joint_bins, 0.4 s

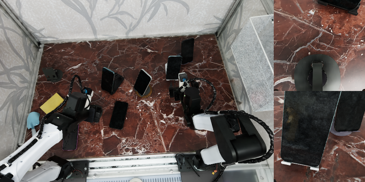R joints 10 93 20 50 10 -7, 381 -267 77, 92 -1 -40, 6 -98 18, 91. L joints -25 70 36 -24 -4 -9, 266 192 75, 47 -15 -87, -27 -96 2, 90. Camera 13 -34 864, 39 0 -92, -5 -100 -2

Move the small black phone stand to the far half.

128 128 128 128 128 128 255 129 128 128 128 129 128 255
